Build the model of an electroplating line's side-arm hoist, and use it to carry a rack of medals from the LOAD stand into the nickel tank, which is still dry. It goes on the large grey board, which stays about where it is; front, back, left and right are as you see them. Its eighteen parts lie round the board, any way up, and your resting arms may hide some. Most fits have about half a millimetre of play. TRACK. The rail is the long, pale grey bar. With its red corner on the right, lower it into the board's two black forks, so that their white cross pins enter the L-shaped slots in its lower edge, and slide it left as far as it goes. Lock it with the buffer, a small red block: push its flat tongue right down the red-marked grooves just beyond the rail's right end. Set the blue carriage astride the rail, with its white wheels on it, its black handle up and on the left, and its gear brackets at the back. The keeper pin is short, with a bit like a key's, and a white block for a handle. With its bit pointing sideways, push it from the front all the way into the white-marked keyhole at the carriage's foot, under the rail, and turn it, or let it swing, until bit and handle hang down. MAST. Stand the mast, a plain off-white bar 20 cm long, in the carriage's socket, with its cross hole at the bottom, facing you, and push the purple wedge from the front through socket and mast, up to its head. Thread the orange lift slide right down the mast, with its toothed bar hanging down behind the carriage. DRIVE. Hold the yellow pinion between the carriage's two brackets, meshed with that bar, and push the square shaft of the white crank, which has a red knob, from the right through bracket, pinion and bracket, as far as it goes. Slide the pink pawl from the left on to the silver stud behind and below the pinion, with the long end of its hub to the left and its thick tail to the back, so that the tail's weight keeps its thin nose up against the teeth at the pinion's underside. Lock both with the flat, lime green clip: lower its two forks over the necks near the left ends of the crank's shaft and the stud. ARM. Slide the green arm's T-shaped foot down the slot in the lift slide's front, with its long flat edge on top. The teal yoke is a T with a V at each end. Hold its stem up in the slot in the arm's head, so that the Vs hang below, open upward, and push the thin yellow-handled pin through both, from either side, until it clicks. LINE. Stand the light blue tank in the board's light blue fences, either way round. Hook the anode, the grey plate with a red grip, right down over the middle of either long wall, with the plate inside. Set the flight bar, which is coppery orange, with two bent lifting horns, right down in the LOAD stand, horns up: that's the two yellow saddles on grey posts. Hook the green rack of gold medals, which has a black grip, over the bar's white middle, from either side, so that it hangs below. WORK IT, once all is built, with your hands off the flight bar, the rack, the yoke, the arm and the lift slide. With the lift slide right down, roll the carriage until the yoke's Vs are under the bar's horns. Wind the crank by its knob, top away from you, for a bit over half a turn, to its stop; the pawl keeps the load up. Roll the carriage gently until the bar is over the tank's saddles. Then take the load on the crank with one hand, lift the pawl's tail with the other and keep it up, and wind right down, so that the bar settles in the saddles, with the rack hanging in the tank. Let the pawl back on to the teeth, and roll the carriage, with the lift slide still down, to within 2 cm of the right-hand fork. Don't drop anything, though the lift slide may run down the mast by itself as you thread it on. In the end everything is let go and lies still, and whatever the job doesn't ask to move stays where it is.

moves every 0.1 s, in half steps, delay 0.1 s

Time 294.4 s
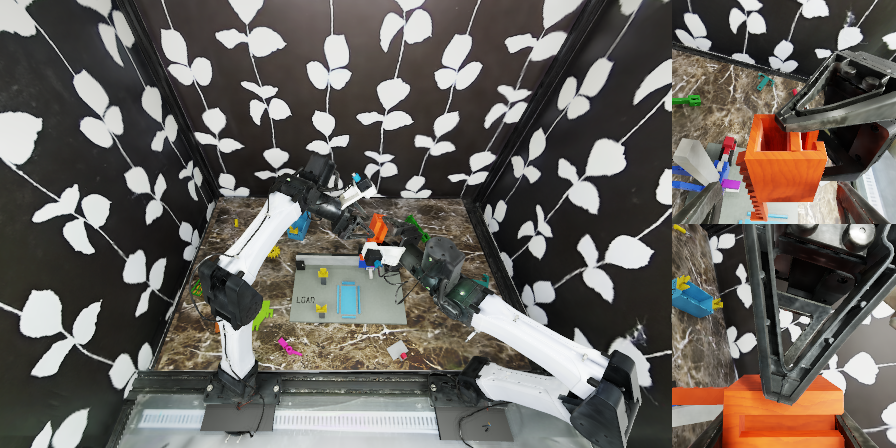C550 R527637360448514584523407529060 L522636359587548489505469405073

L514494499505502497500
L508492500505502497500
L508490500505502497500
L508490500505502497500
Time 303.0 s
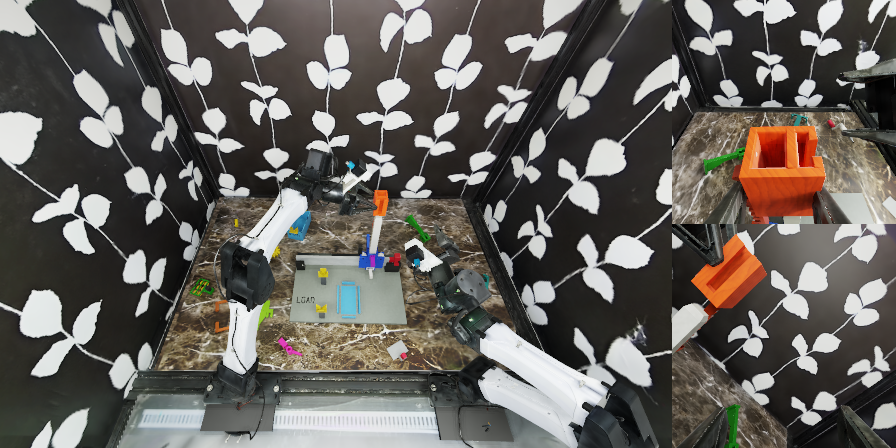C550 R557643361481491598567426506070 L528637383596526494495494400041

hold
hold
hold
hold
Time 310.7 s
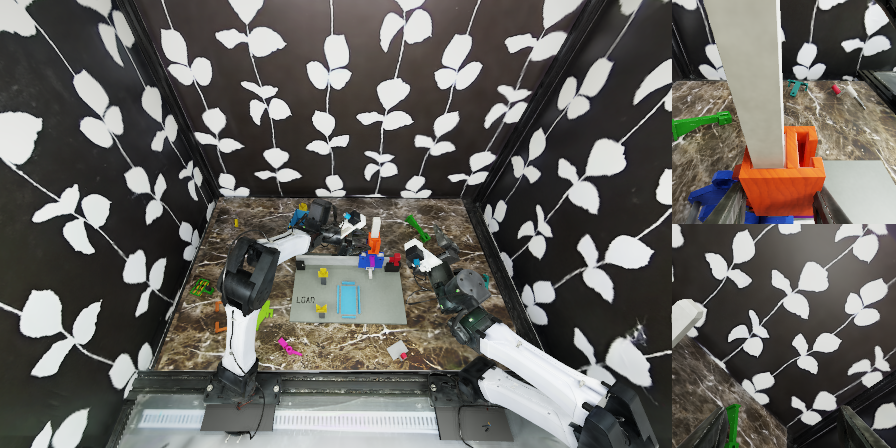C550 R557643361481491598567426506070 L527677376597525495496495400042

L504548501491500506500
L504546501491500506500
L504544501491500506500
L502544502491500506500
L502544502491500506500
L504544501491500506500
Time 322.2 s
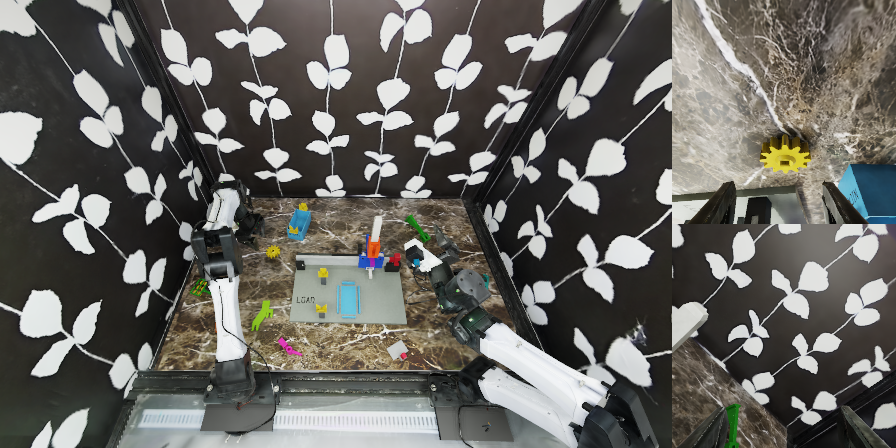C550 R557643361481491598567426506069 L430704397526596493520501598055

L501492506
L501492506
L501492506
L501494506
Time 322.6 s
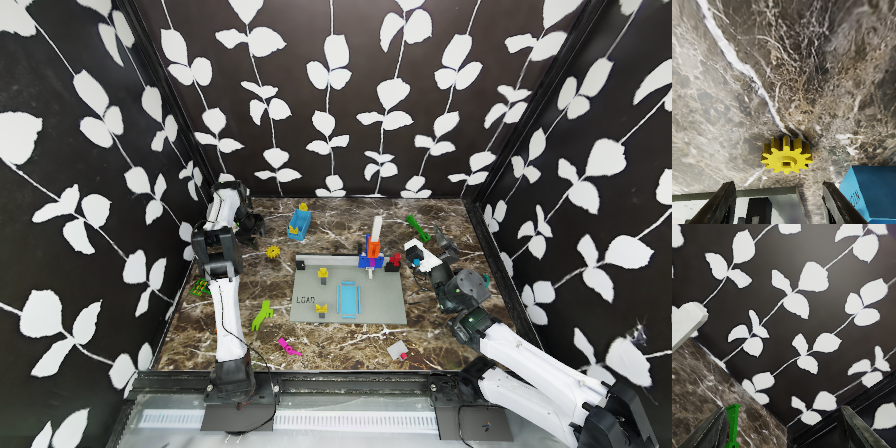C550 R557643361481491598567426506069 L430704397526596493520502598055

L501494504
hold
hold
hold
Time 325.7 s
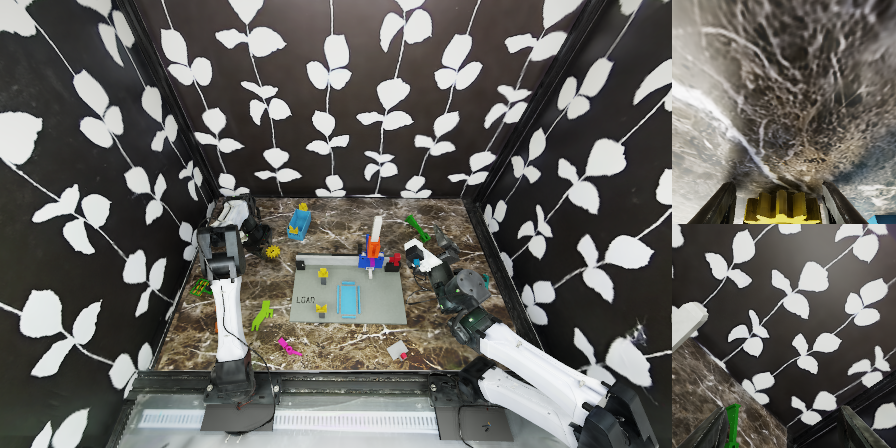C550 R557643361481491598567426506069 L434719396526596494521500598055

L496494499
L496494499
L498494498
L500494500
L500496500
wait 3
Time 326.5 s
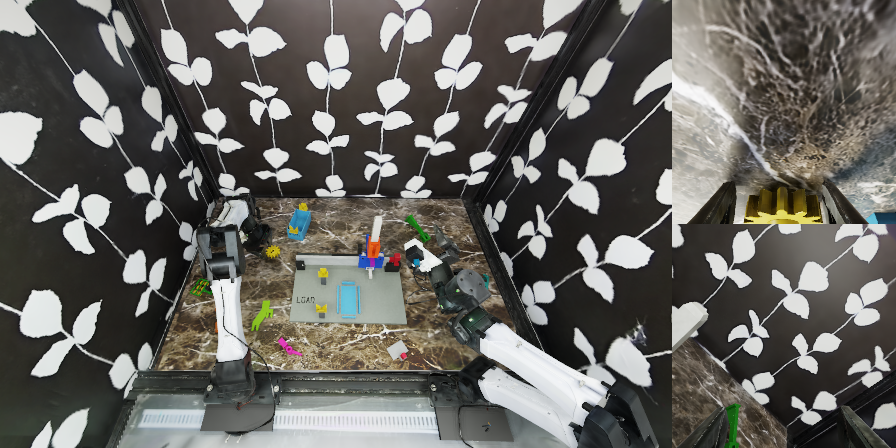C550 R557643361481491598567426506069 L434718396526596494521501598055

L500498500500502500460
L500498502502500500460
L500498502502500500464
L501498504502500500472
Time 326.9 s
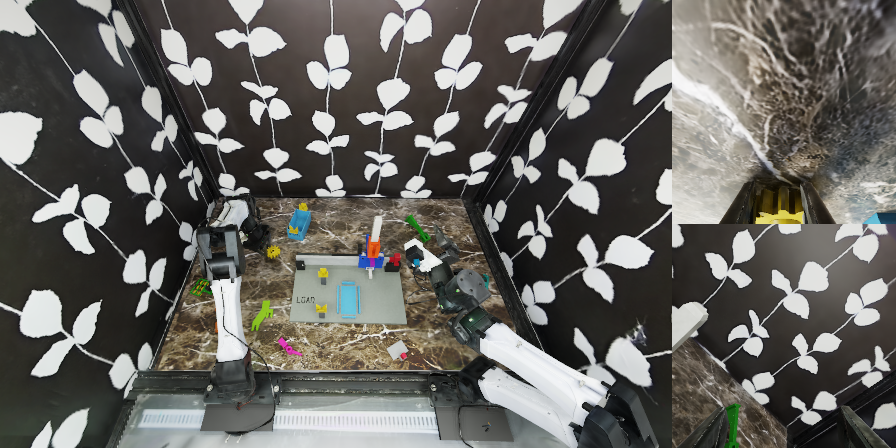C550 R557643361481491598567426506069 L434718396526596493521501598028

L498500502502502500472
L498500502502500500472
hold
hold
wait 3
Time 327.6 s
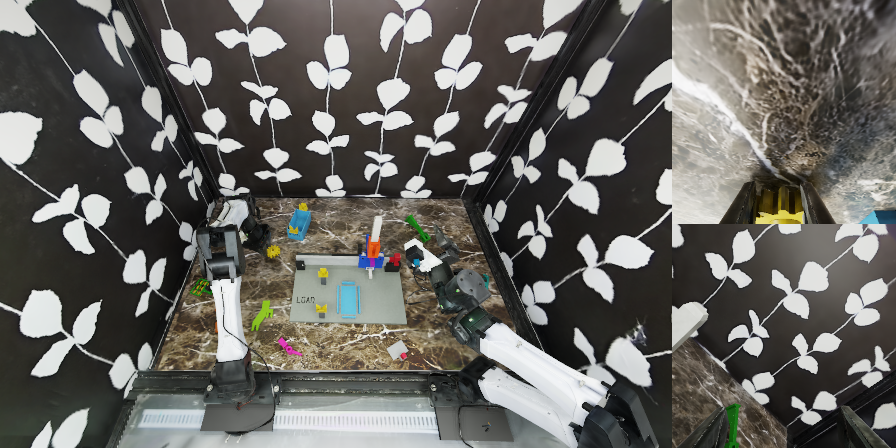C550 R557643361481491598567426506069 L434718396526596494521500598028

hold
hold
hold
hold
hold
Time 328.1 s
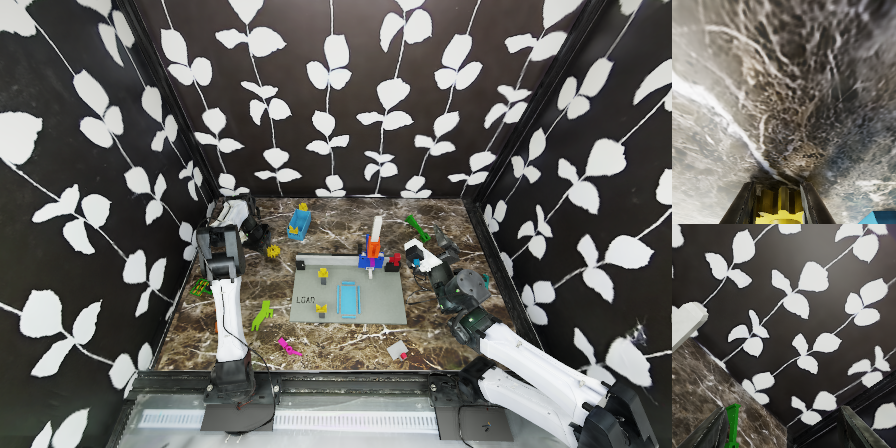C550 R557643361481491598567426506069 L434718396526596495521500598028

hold
hold
R507506494497502503474 L500486500
R514510491493504504474 L500474500
R531524491483508508487 L500446510506502501490
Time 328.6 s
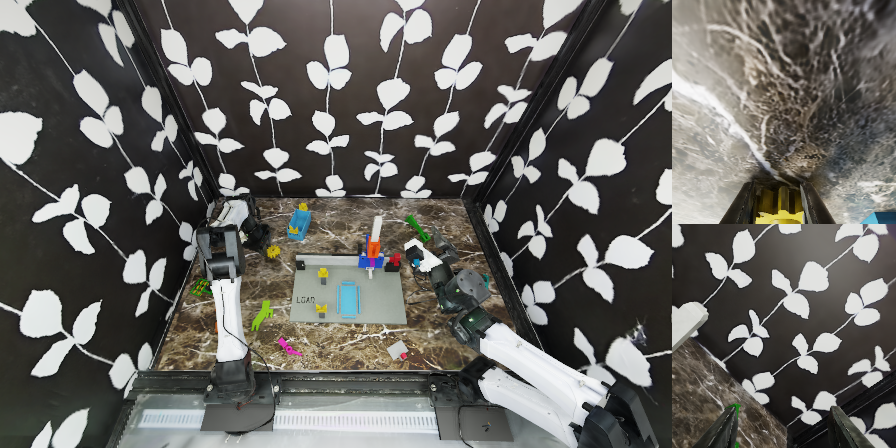C550 R557643361481491598567426506051 L434718396526596494521500598028

R544538497474512512500 L501420522513504501490
R552550503468516515500 L503402534523506501490
R551554507465516518500 L506396536527508500490
R547548508467516517500 L509402531527508500490
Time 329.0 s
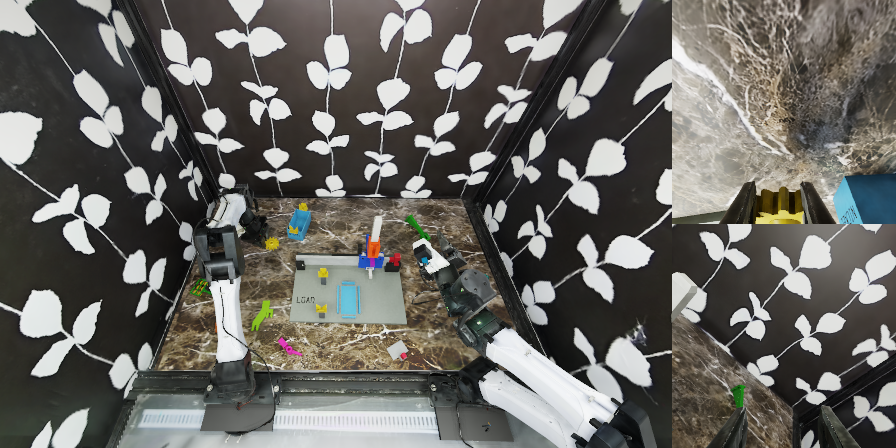C550 R564648361488501599571430509044 L434708400525597502521493597028

R531526503477510515500 L509434521518506498490
R533520501479512519500 L518440525520510496490
R538520498478514521500 L527438529523516495490
R543520499478516521500 L530434534525518495490
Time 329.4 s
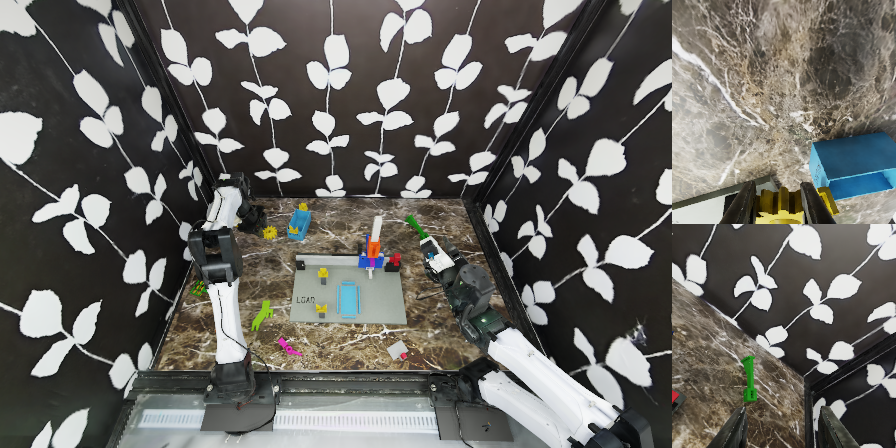C550 R571655362496514599576436512044 L434697404525596512524482595028

R544522497476516524500 L541420538531522493490
R545526492475518526500 L546412541536526494490
R537522492478516523500 L542426534531524493490
R540526487475518528500 L551430536533530493490
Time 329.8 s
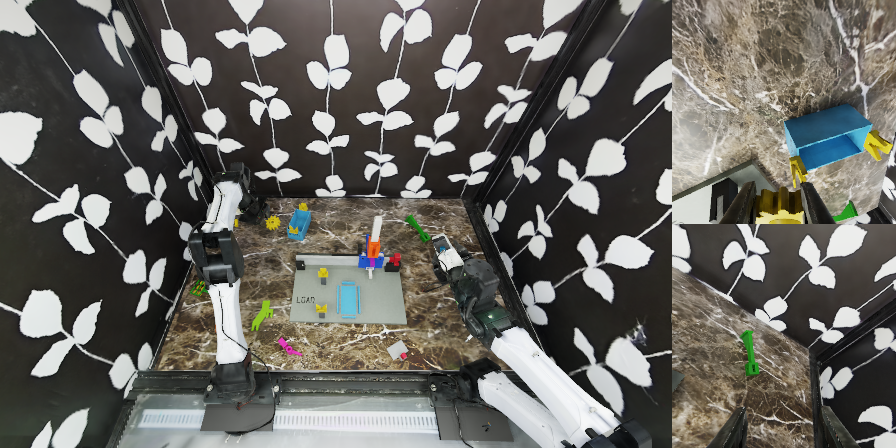C550 R579659362505526596583445510044 L438687409528593522532469590028

R546530484474522530500 L559436538537534492490
R555532478470526533500 L569436542541540491490
R553536472471528535500 L575430545545544490490
R548540465469530535500 L580434548545546490490
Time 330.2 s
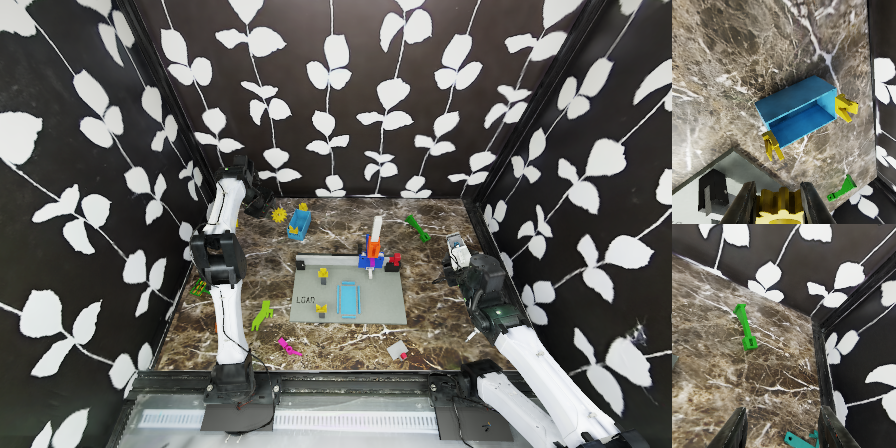C550 R589664360514539591590457504044 L446680412535589529543457579028

R545542462469530537500 L582440548547546490490
R542540458471532537500 L585452545545548488490
R542538456471534537500 L587466541541548489490
R537538451473534537500 L586468539543550489490
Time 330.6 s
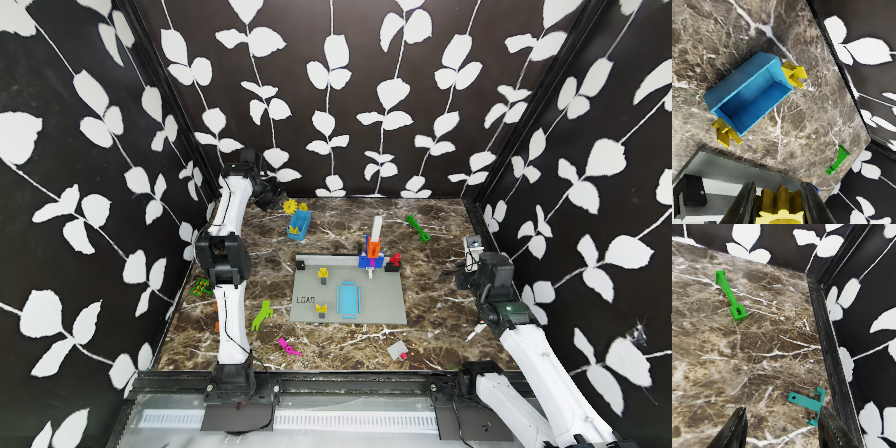C550 R598670354522554581596472492044 L457671416546581536556442559028

R534538448473536537500 L587476541543550489490
R531538444473536537500 L590494538541550489490
R527536443473536537500 L592502537539550490490
R522534442475538534500 L595508535539552490490
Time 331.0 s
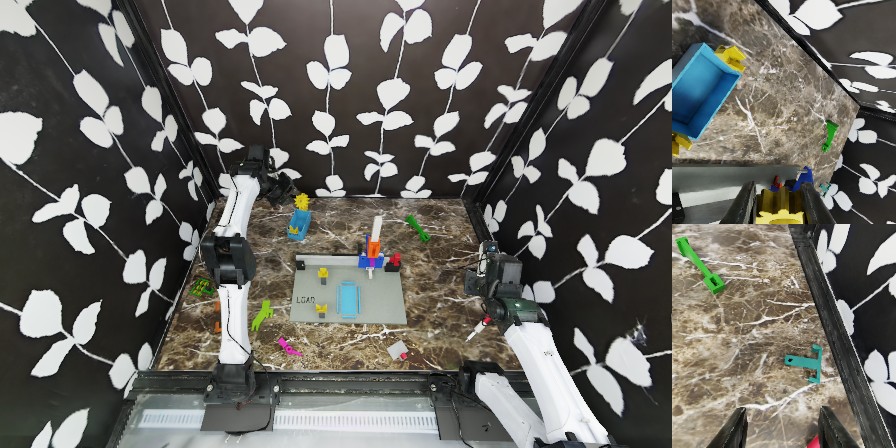C550 R605676347528567569596485476044 L469666418558572538563431535028

R519534439475538534500 L595510533541552489490
R515536437475538534500 L594508527540552487490
R515536435475540534500 L593506523542550487490
R508536435474540532500 L592508519542550485490
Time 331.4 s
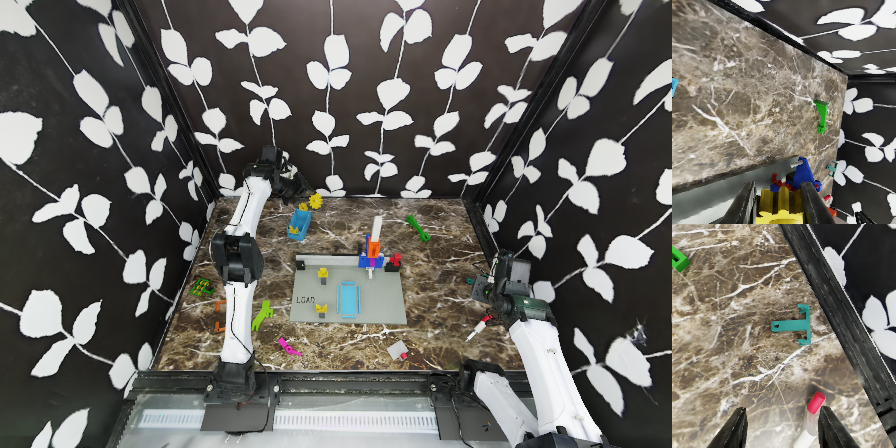C550 R610681339529579554590496458044 L482666420569565533566425509028

R504534434474540532500 L593514515542550485490
R500538433474540530500 L594520510542552485490
R498542433472540531500 L594524508543552482490
R494556434469536529500 L591522505543548482490
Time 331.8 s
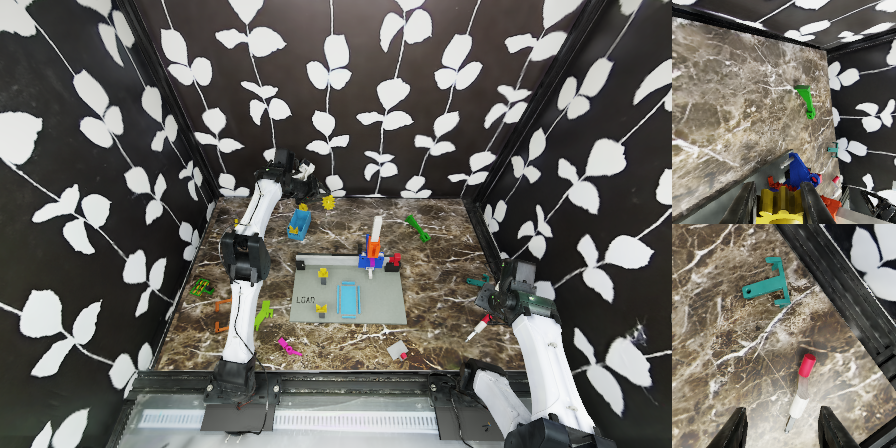C550 R612687330527588539580502440044 L494666419579556526561423483028

R490570435465530528500 L586516500543546481490
R486564446470522523500 L568516502535538484490
R485546458479512517500 L569524497533538483490
R486522474488506511500 L572536495533542483490
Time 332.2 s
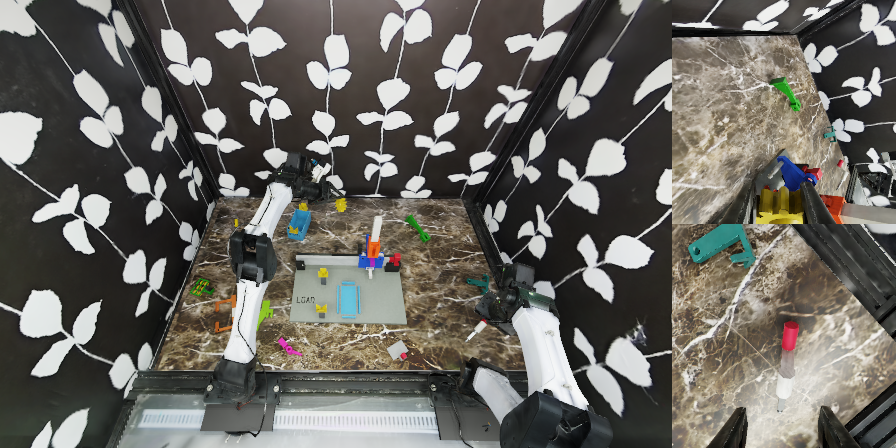C550 R612696323521595522570501428044 L505666417586547519551424460028

R490508482493504508500 L581538487539546479490
R490506484493502506500 L588540479540548477490
R490506484493502506500 L588536471542548475490
R490506484493502506500 L582536470542546475490
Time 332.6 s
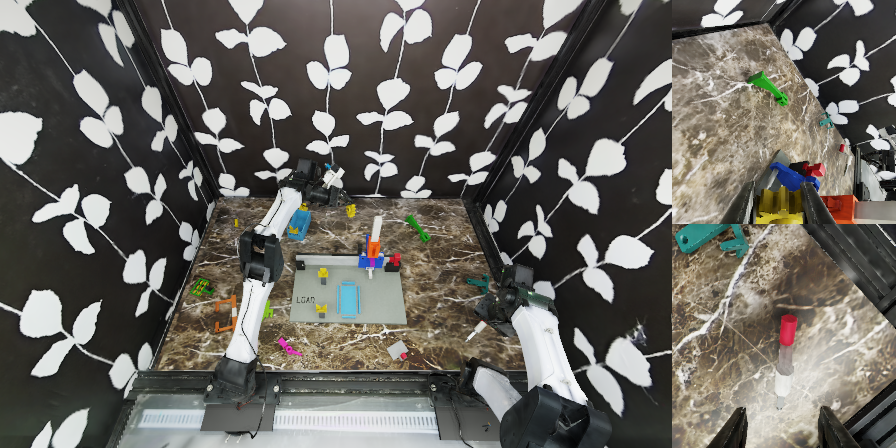C550 R612697322519596520568502427044 L515670414592539508536428441028

R493506485495500505500 L559536481532536479490
R494504489 L550540483528532480490
R496502493 L542540485525530482490
R497502497 L541540483523528483490
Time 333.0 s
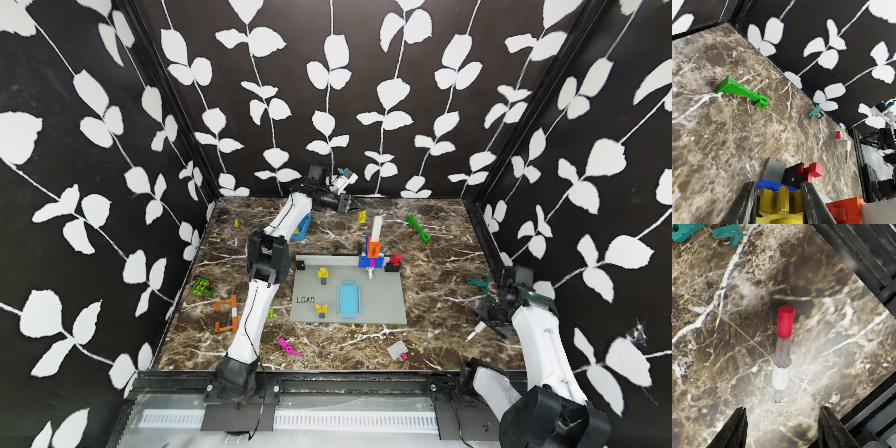C550 R611697320517597518568502426044 L524672409595532498520435427028

L536538486519524484490
L535530484519522484490
L532526485517520484490
L528530488515518484490
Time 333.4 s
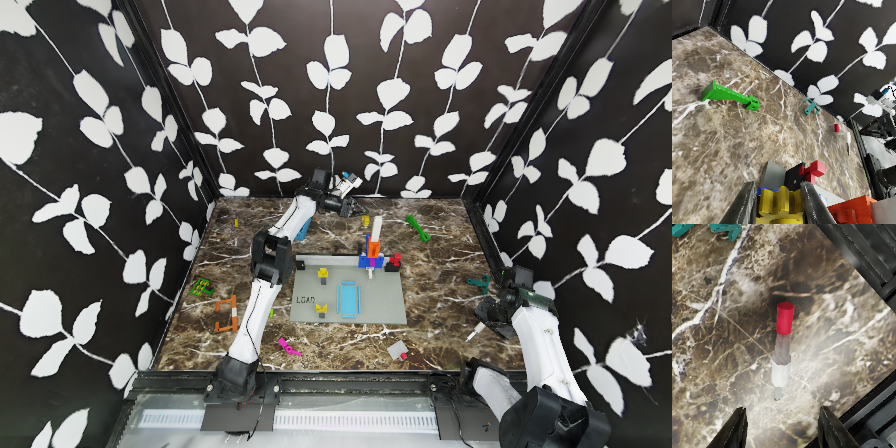C550 R611698320517597518568502427044 L527674407596528492511440421028

L524530489514518487490
L524528489514518487490
L524528489512518487490
L523526491508514490490
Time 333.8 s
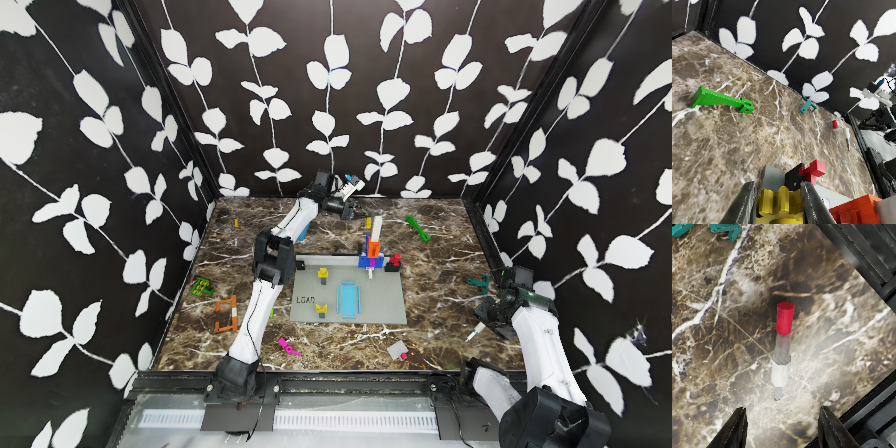C550 R611698320517597518568502427044 L529675405596525489505444417028

L517522494506512490490
L514518497506510490490
L512518499504508491490
L512520499505508493490
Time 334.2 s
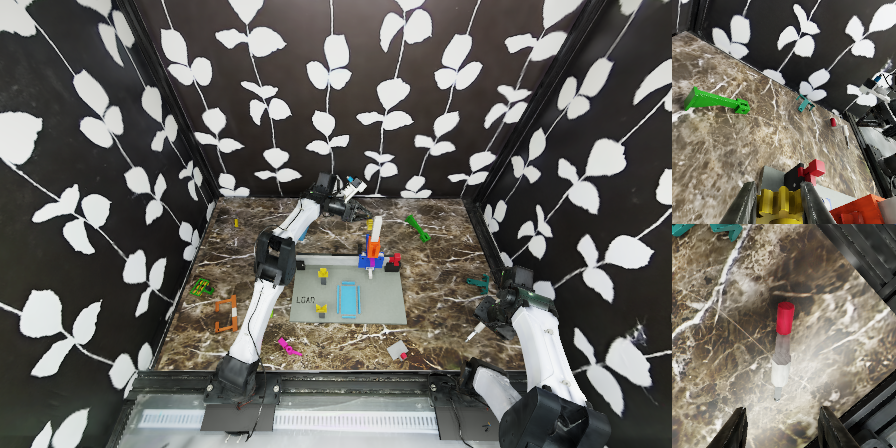C550 R611698320517597518568502427044 L530676404596524487503445416028

L512522499505508493490
L510520498503506493490
L508514498501504496490
L504502499
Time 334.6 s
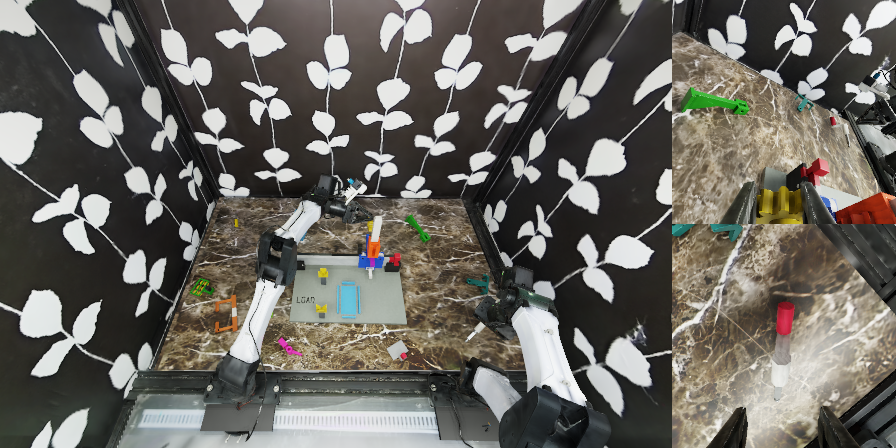C550 R611698320517597518568502427044 L532678404596522485499446416028

hold
hold
hold
hold
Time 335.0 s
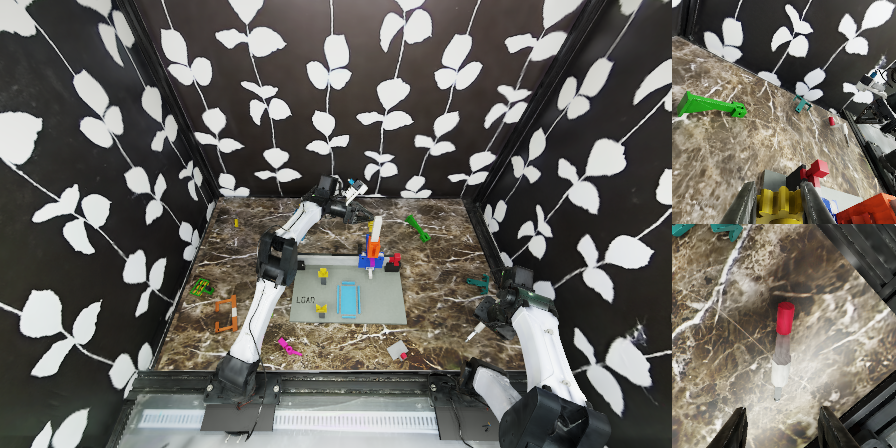C550 R611698320517597518568502427044 L532678404597521484497447415028

hold
R503510503500506498500
R504520507500510498500
R508536510498514500500
R511542514498518498500
R511532514500514498500
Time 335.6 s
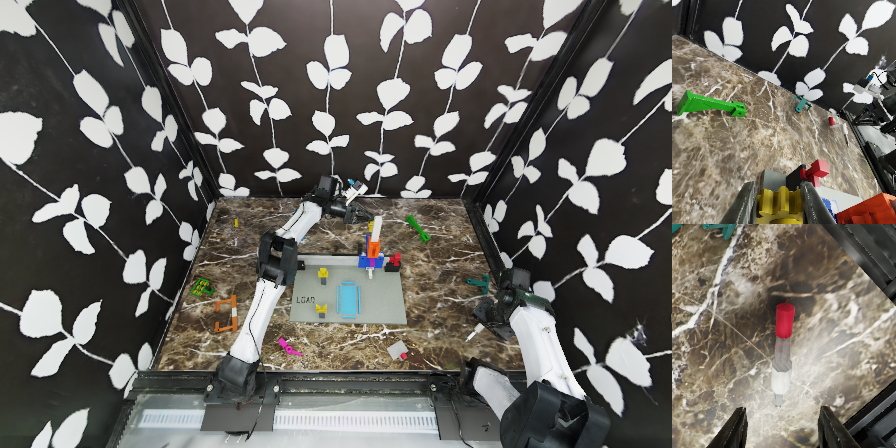C550 R611701320517597516566501425044 L532678404597521484498447416028

R513528514503512495500
R514524515505508495500
R513526512501506496500
R512518508
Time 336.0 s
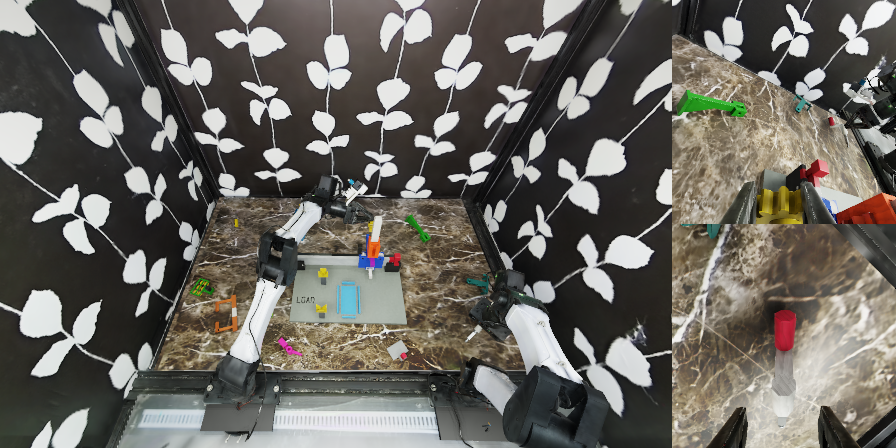C550 R612707321517597516563502423044 L532678404597521484498446416028

R512514508
R511514506
R509518504
R509520502
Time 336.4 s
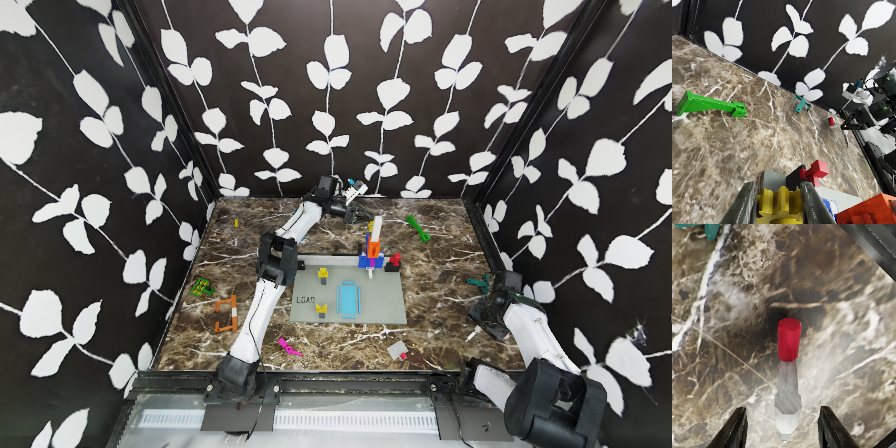C550 R612709323518597517563502423044 L532678404597521484498447416028

R511520504
R511514502
R509508502
R506502501
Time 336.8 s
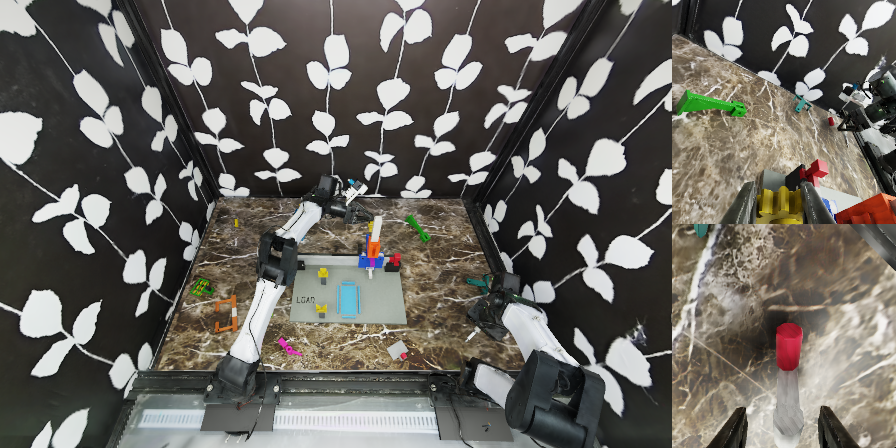C550 R613712323518597517563502422044 L532678404597521484498446416028

R506502499
R505502497
R505504497
R503502497
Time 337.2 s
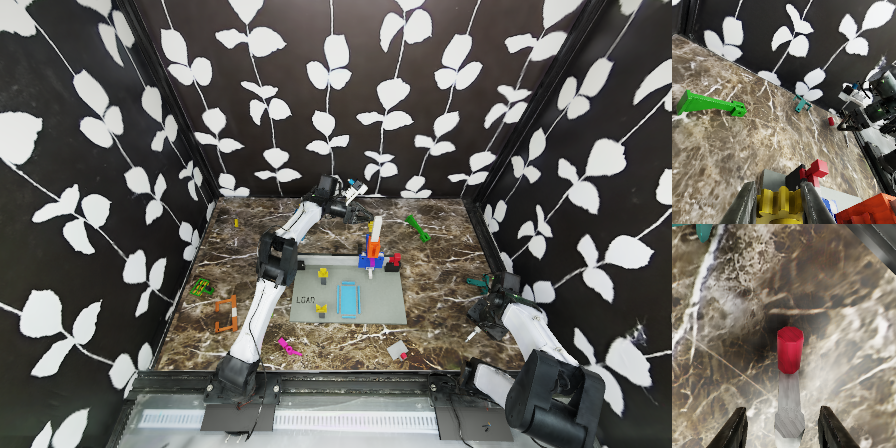C550 R613712323518597517563502422044 L532678404597521484498446416028

R503502497
hold
hold
R500500500500502500460
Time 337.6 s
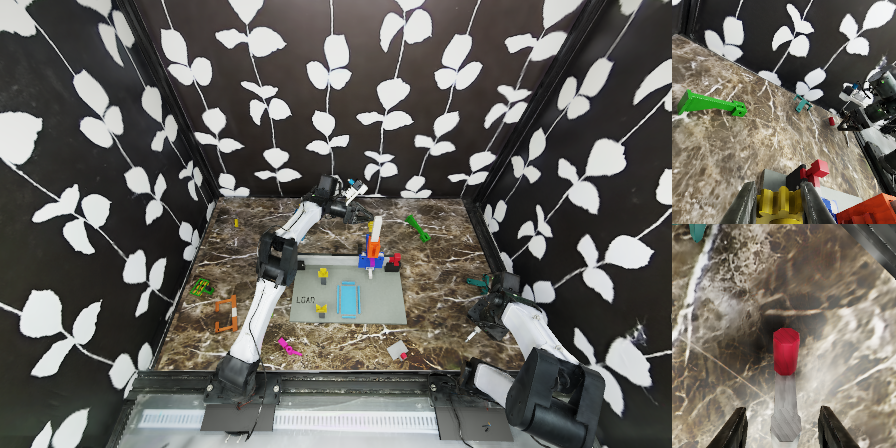C550 R613712323519597516562501422044 L532678404596521484498446416028

R500500500500500502460
R500500500500500502478
R500500500500500502485
R498500500500500502485
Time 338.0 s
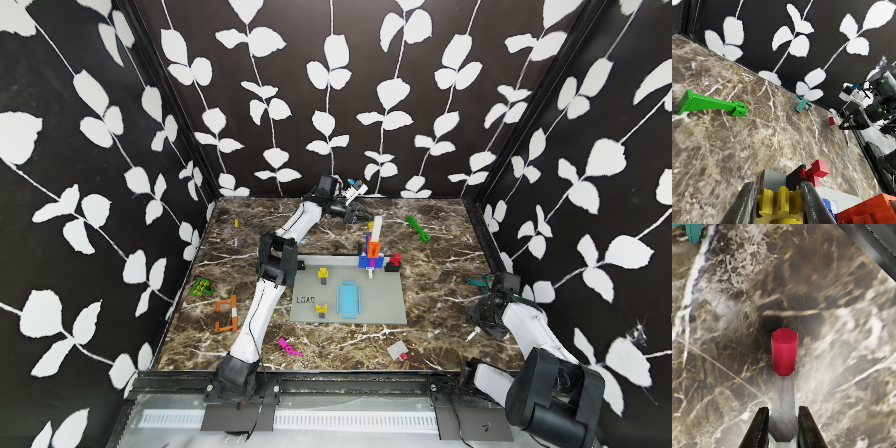C550 R614712323519597516562501421016 L532678404596521484498446416028

R498500500500500500485
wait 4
R498488500
R498476500
R499454513504502501490
R498434527511504502490
R494436559523508503490
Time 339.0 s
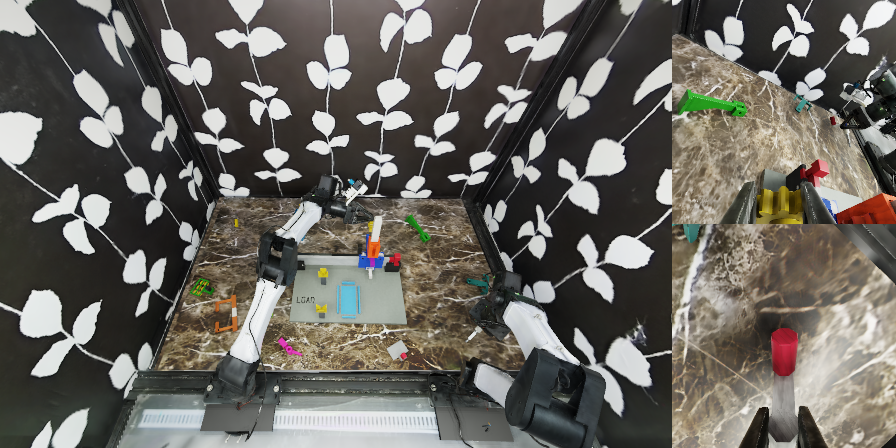C550 R614710323519597515561501421016 L532678404596521484498446416028

R488450576530512508490
R484468569526512509490
R483474581531514512490
R481470594537516512490
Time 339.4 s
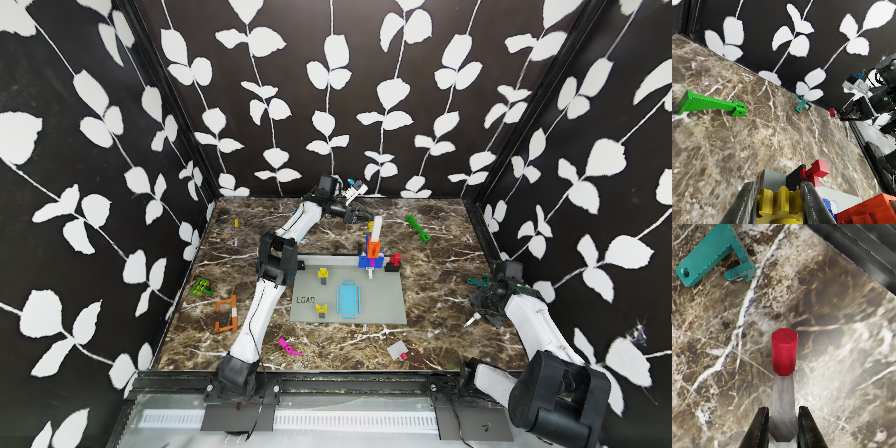C550 R612704331518596524557510418016 L532678404596521484498446416028

R484468596537516510490
R479466603539516512490
R476464607542516515490
R476466599540514516490
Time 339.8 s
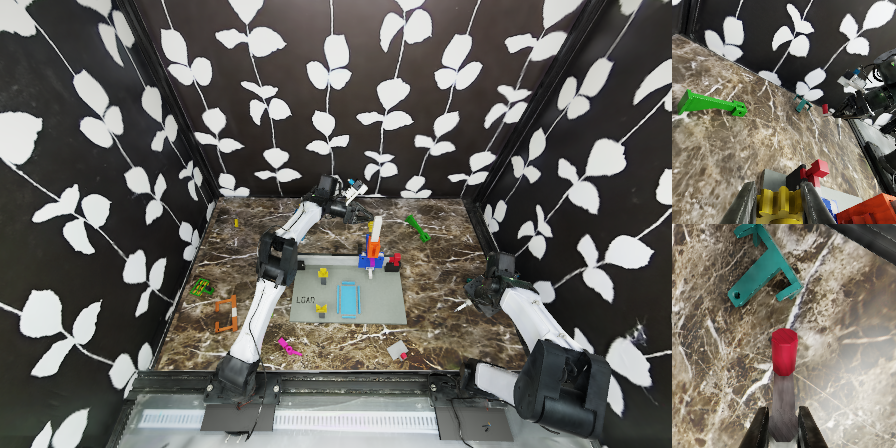C550 R609703342515593534550523417016 L532678404596521484498446416028

R471462602543514517490
R466460608543514519490
R466460599541510518490
R463456602542510522490
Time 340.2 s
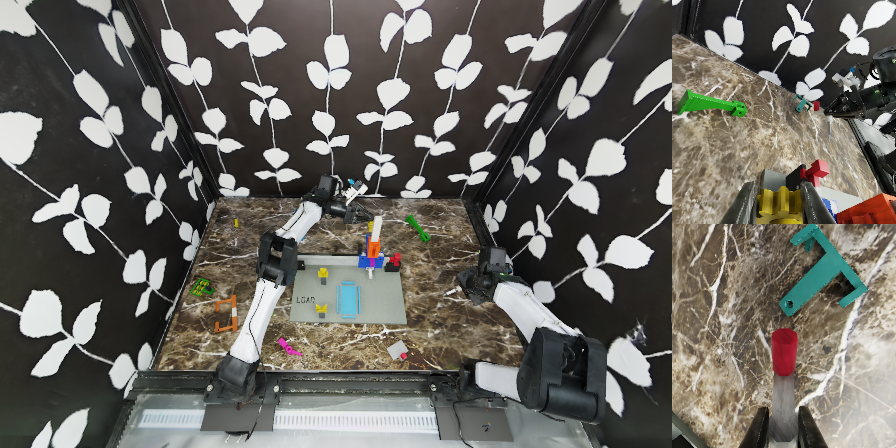C550 R604702354510588546542538418016 L532678404596521484498446416028

R459452603542510526490
R459454595540508524490
R453450594540508526490
R447448595541508528490
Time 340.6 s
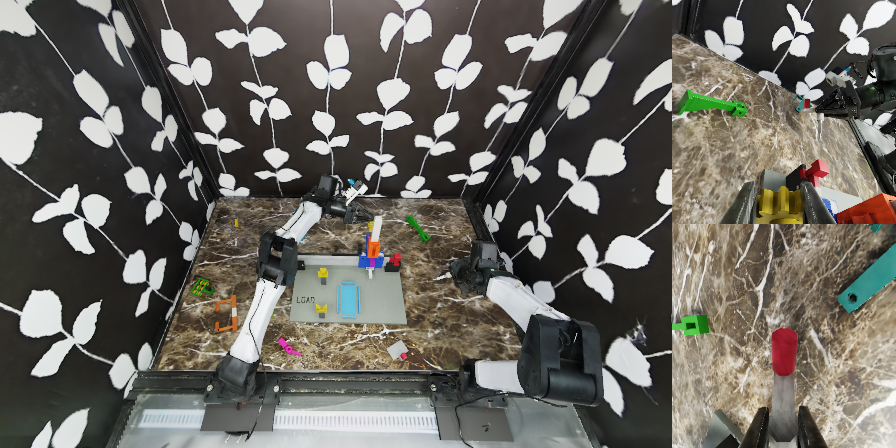C550 R599701364504582557533553422016 L532678404596521484498446416028

R450450589537506527490
R443446588537506529490
R439442589540504532490
R444442580537504529490
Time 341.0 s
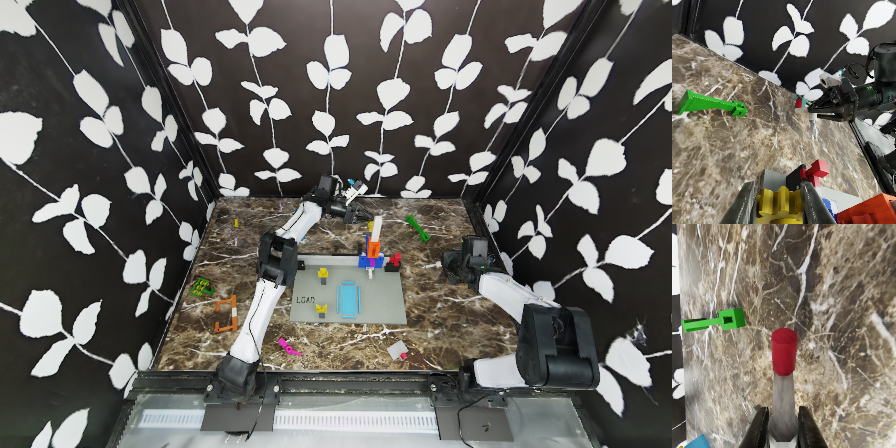C550 R591699373496575566523565428016 L532678404596521484498446416028

R437442579535502531490
R431438578536502535490
R434438572533500532490
R426438565533498532490
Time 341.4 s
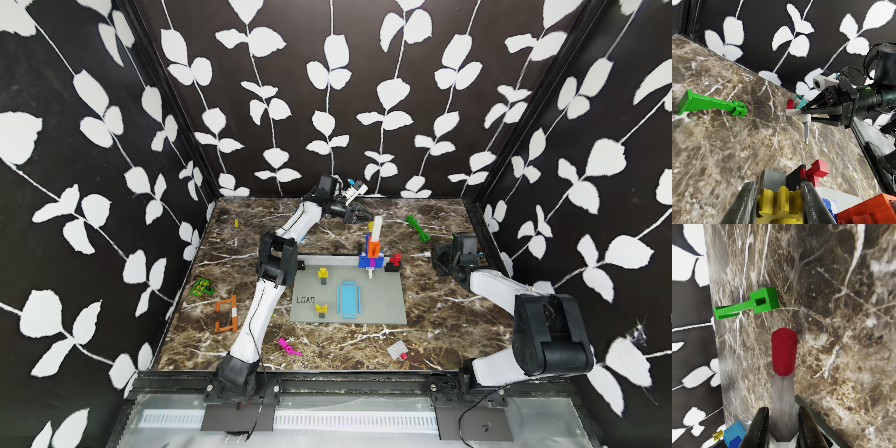C550 R582697381488567574512575434016 L532678404596521484498446416028

R419436562531498532490
R428440556529498529490
R430446546525500519490
R440450535521500512490
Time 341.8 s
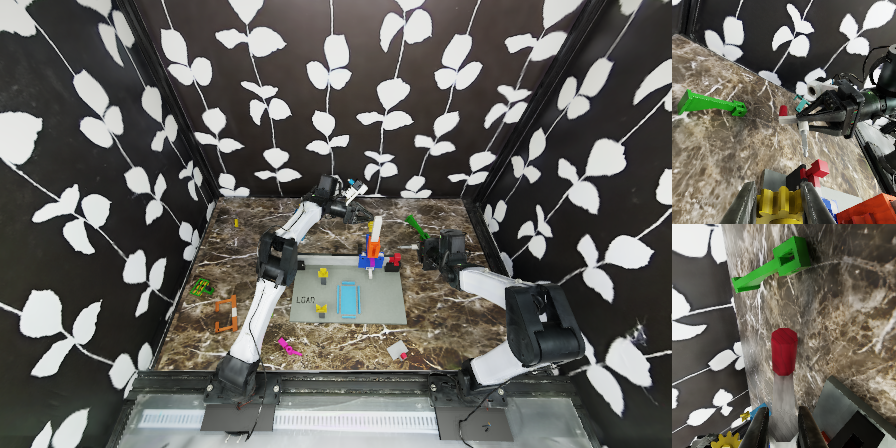C550 R571695386479559578502580440016 L532678404596521484498446416028

R441454529518500508490
R463458528515502505490
R473464528515504503490
R477466525513504501490
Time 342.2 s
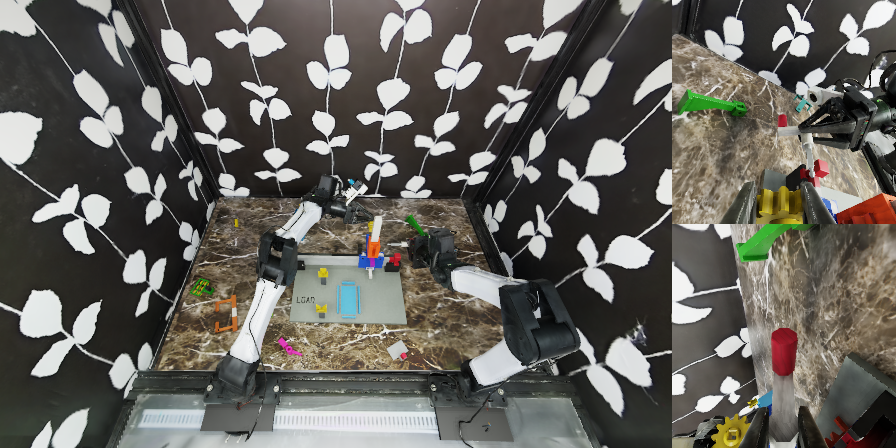C550 R563693388476556579500582442016 L532678404596521484498446416028

R473466524513504501490
R476466524513502501490
R480468523513502501490
R480470521513502501490
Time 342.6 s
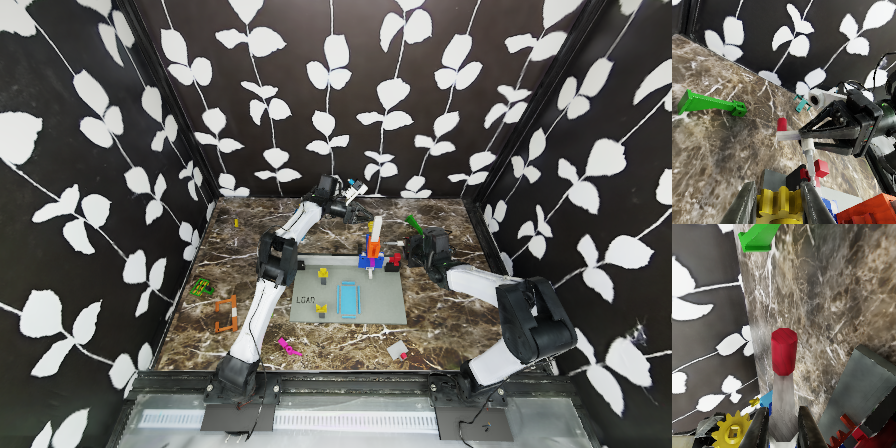C550 R559692388476555580499582443016 L532678404596521484498446416028

R478470521513502501490
R474468522513502501490
R483466524513502501490
R489466523513502501490
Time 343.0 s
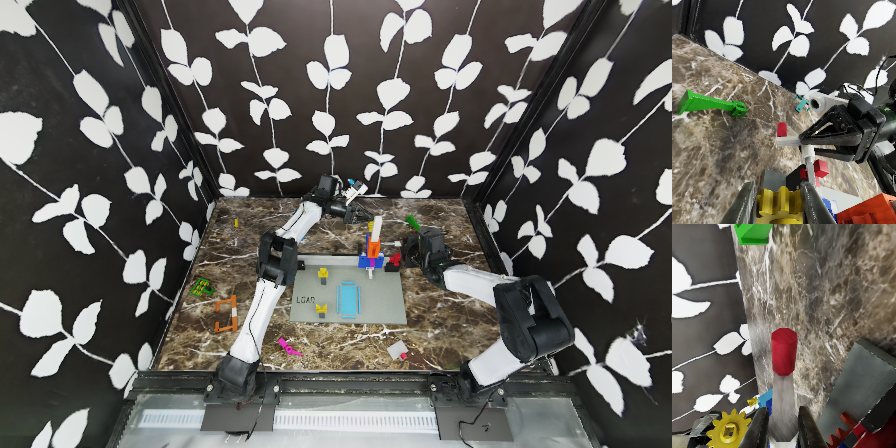C550 R557693388476556580500582442016 L532678404596521484498446416028

R492468522513502501490
R494470520513502501490
R492470520513502501490
R492470520513500501490
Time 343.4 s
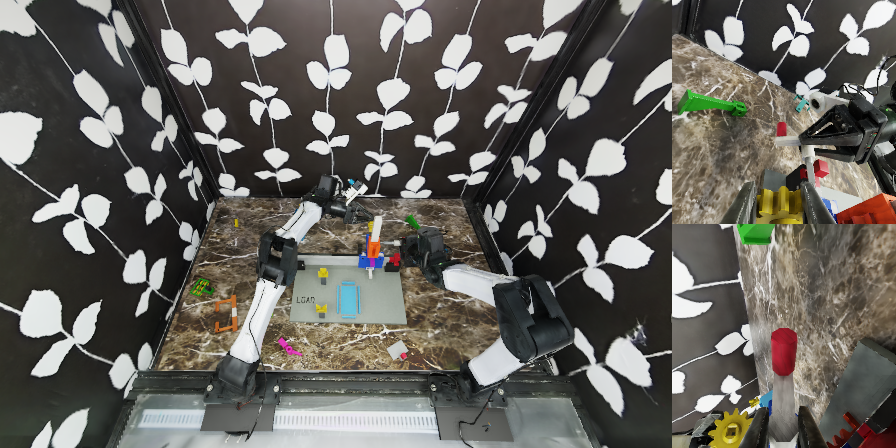C550 R557692389477555580499582443016 L532678404596521484498446416028

R492472518511500502490
R497480513509500502490
R497490507
hold
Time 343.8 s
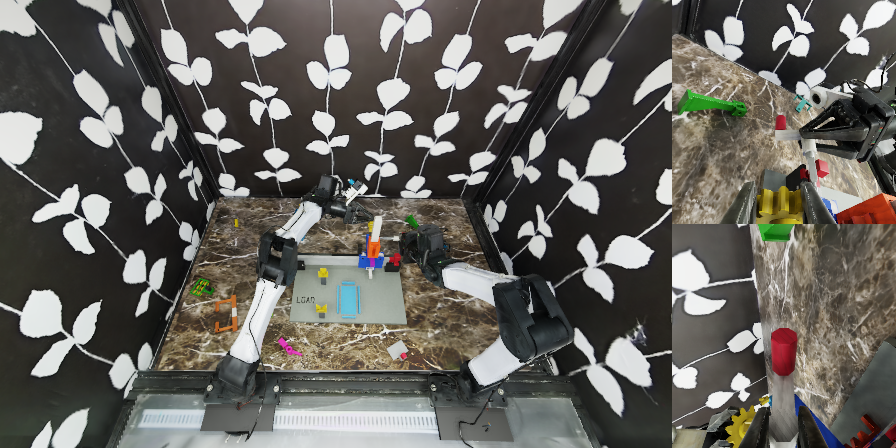C550 R556689391477551583498585447016 L532678404596521484498446416028

hold
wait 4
L501502494
L499506488
L501508484500502502490
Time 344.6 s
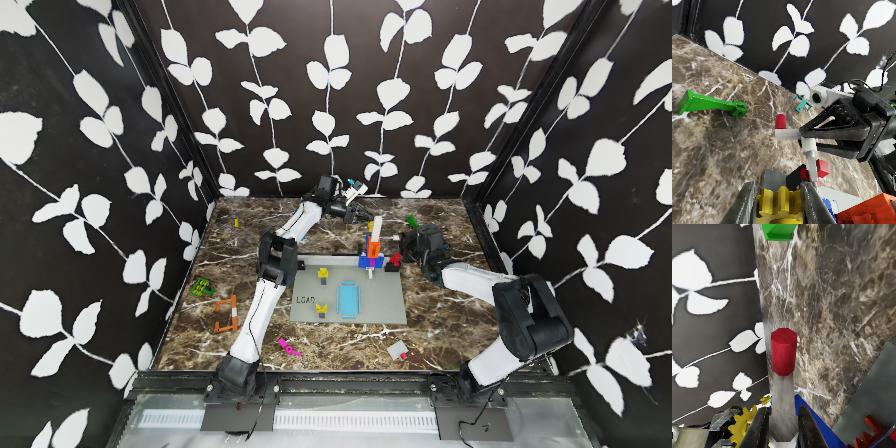C550 R556688391477550583498585448016 L532679404596521484498446416028

L500494480
L502472481510502498490
L503474477508502498490
L503466477510502498490
